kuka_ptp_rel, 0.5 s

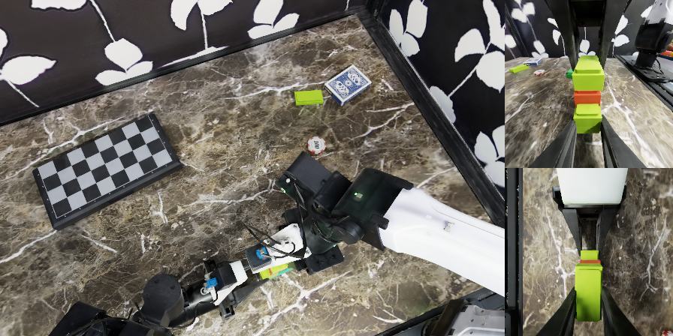R joints 32 86 59 -52 -21 -59, 222 -102 103, -3 41 -91, 100 3 -2, 31. L joints -40 127 30 83 47 10, 220 -43 43, 4 -99 -15, -100 -4 2, 31. Camera 137 -8 759, 37 -13 -92, -36 -93 -1

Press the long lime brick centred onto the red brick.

R: PTP_REL {A1 0.22, A2 0.22, A3 0.32, A4 0.09, A5 0.03, A6 0.24}
R: GRIP(19.3)
L: GRIP(22.1)
